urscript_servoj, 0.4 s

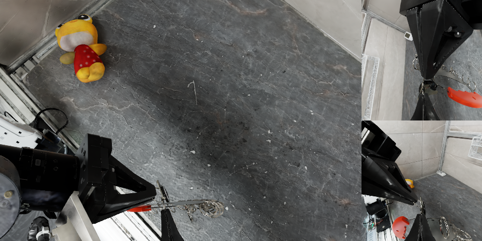R joints 79 49 56 -19 19 4, 115 -10 370, 50 85 -18, 86 -51 0, 1. L joints -81 63 87 -60 -24 40, 119 37 378, 52 -65 -55, -72 1 -69, 2. Camera 145 -2 750, 19 18 -97, 70 -71 0
servoj([1.3747, 0.8601, 0.9857, -0.3231, 0.3310, 0.0632]) # right
rq_move(252) # right
servoj([-1.4112, 1.1037, 1.5241, -1.0526, -0.4269, 0.6988]) # left
rq_move(249) # left

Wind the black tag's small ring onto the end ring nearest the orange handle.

servoj([1.3281, 0.8390, 0.9514, -0.3143, 0.2475, 0.0468]) # right
rq_move(255) # right
servoj([-1.4560, 0.9457, 1.3068, -0.8104, -0.4585, 0.7653]) # left
rq_move(255) # left
